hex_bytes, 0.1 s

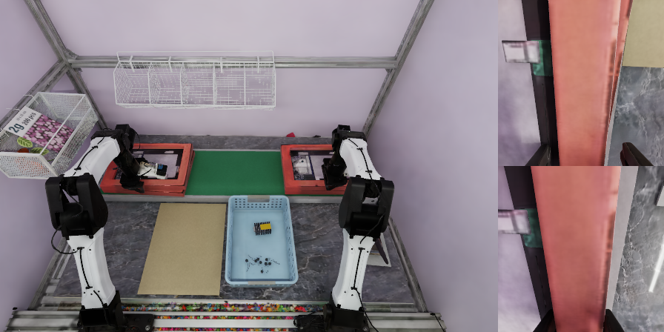R 299 790 557, -1 100 7, 1 7 -100, 31. L -382 791 554, 9 99 6, 2 6 -100, 57. Camera 873, 1 78 63, 100 -1 0

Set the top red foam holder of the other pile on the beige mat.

7FC7FA7FF800800800FFF800800800800800800641
